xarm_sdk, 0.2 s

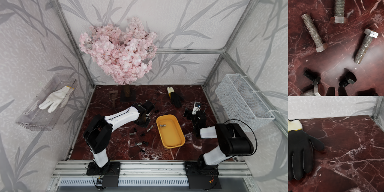R 385 -326 103, 93 -17 -34, -17 -99 2, 92. L 264 64 94, 15 -8 -99, -47 -88 0, 2. Camera -115 61 880, 63 -1 -77, 0 -100 1
right.set_servo_cartesian([385.4, -326.0, 102.6, 176.3, -70.3, -6.2])
right.set_gripper_position(850)
left.set_servo_cartesian([264.3, 63.7, 94.1, -179.9, -9.6, -28.0])
left.set_gripper_position(22)

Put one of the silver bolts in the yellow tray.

right.set_servo_cartesian([385.5, -326.1, 102.6, 176.3, -70.3, -6.2])
left.set_servo_cartesian([263.0, 76.7, 87.3, -178.2, -8.3, -13.7])
left.set_gripper_position(53)
